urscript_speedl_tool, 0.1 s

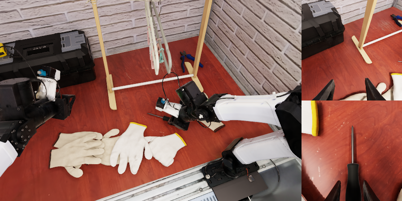R 85 687 404, -45 84 31, 35 -16 92, 35. L -280 504 378, 16 55 82, 98 0 -19, 48. Camera 721, 0 81 59, 100 0 0

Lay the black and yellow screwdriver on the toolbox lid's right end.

speedl(in_tool([0.004, 0.004, 0.034, -0.01, 0.04, 0.00]), a=5) # right
rq_move(159) # right
speedl(in_tool([0.000, 0.000, 0.000, 0.00, 0.00, 0.00]), a=5) # left
rq_move(125) # left
